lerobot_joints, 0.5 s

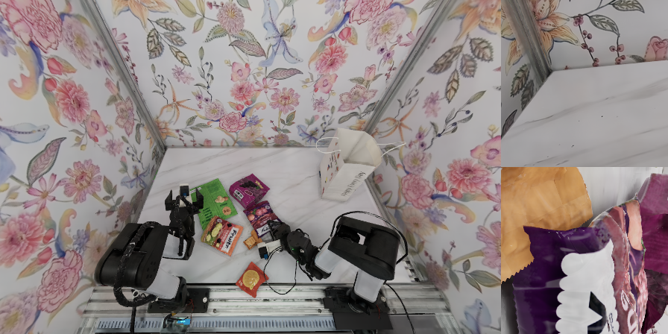R joints 55 108 17 68 18 -81, 253 -27 28, 75 55 -38, 32 21 92, 43. L joints -5 92 11 76 -20 12, 360 334 132, 96 27 -7, 25 -94 -23, 94. Camera -61 59 799, 64 0 -77, 0 -100 0
{"right_j1.pos": 55.2, "right_j2.pos": 108.1, "right_j3.pos": 17.1, "right_j4.pos": 67.6, "right_j5.pos": 18.1, "right_j6.pos": -81.4, "right_grip.pos": 45, "left_j1.pos": -4.8, "left_j2.pos": 91.7, "left_j3.pos": 11.1, "left_j4.pos": 76.2, "left_j5.pos": -20.4, "left_j6.pos": 11.9, "left_grip.pos": 100}

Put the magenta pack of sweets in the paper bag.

{"right_j1.pos": 55.7, "right_j2.pos": 108.0, "right_j3.pos": 17.3, "right_j4.pos": 71.9, "right_j5.pos": 19.3, "right_j6.pos": -82.0, "right_grip.pos": 46, "left_j1.pos": -4.8, "left_j2.pos": 91.7, "left_j3.pos": 11.1, "left_j4.pos": 76.2, "left_j5.pos": -20.4, "left_j6.pos": 11.9, "left_grip.pos": 100}
